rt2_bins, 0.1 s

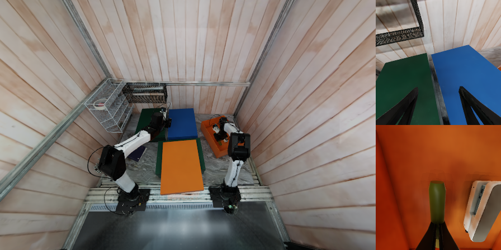R 410 -326 32, 13 5 -99, 33 -94 0, 6. L 488 120 230, 90 -13 -42, -19 -98 -10, 73. Camera -118 -50 874, 64 -1 -77, -1 -100 0

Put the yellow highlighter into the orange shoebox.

0 128 128 128 129 128 128 197 132 126 125 119 137 135 49
